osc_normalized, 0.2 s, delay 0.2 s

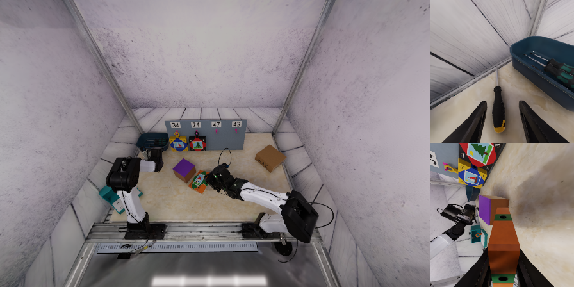R 240 -21 147, 50 61 -62, -25 -58 -78, 30. L 441 421 69, 53 73 -43, 80 -60 -3, 50. Camera -142 -67 893, 66 0 -75, 0 -100 0

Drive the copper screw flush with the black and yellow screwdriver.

[0.000, 0.000, 0.000, 0.000, 0.000, 0.000, 1.00, -0.001, 0.001, -0.004, 0.000, 0.000, 0.000, -0.14]
